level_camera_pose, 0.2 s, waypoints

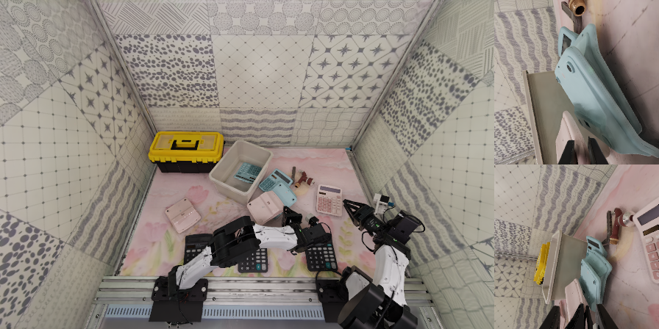R 384 691 370, -47 23 85, 39 92 -3, 30. L 168 800 402, -14 32 94, -9 94 -34, 13. Camera 883, 0 77 64, 100 0 0
R596673342453523585539592497030 L542700350486532594491594466013

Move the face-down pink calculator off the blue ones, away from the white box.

R596673342454523586539592496031 L542683345487530594493595469000
